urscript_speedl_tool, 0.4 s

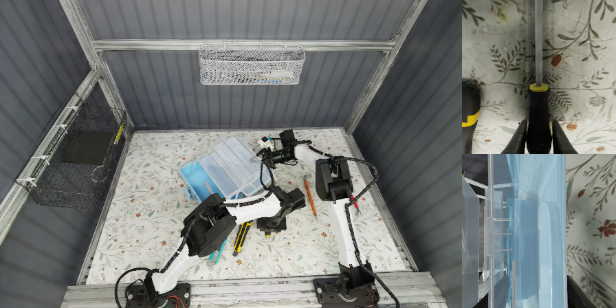R 109 828 623, -95 30 -9, 28 94 18, 53. L 146 860 338, -1 100 8, 100 2 -5, 24. Camera 879, 0 77 63, 100 -1 0

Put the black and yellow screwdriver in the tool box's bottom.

speedl(in_tool([0.000, 0.000, 0.000, 0.00, 0.00, 0.00]), a=5) # right
rq_move(117) # right
speedl(in_tool([-0.030, -0.006, -0.254, -0.29, 0.03, -0.04]), a=5) # left
rq_move(255) # left
